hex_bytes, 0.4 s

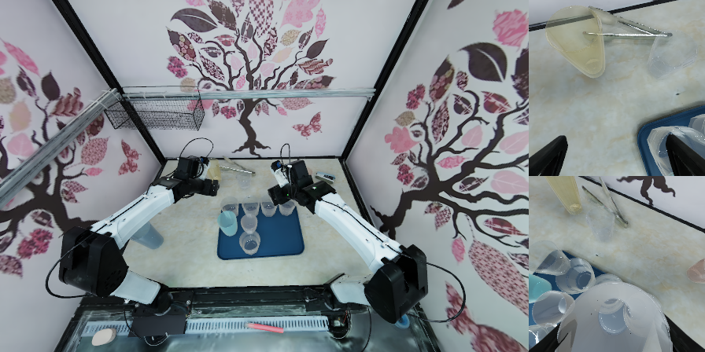R 54 580 412, -37 73 58, 84 0 54, 75. L -254 624 471, 14 77 62, 97 1 -23, 88. Camera 800, 0 77 64, 100 0 0

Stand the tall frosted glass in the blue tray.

65869879686D80079C6CD91772391E83C8217AE067
